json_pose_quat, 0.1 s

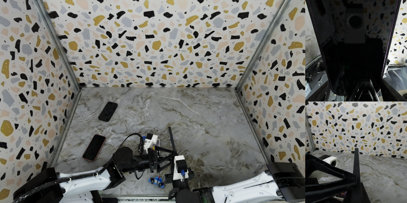R 133 -34 251, 99 11 2, 11 -99 5, 9. L 131 -21 236, 13 -99 4, -2 4 100, 74. Camera -138 62 889, 65 -1 -76, 0 -100 1
{"right": {"position": [0.133, -0.034, 0.251], "rotation": [0.023, -0.699, -0.056, -0.713], "gripper": 0.009}, "left": {"position": [0.131, -0.021, 0.236], "rotation": [0.721, 0.690, 0.041, 0.051], "gripper": 0.074}}

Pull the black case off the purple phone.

{"right": {"position": [0.128, -0.023, 0.248], "rotation": [0.048, -0.700, -0.069, -0.710], "gripper": 0.000}, "left": {"position": [0.133, -0.033, 0.235], "rotation": [0.720, 0.691, 0.039, 0.049], "gripper": 0.050}}
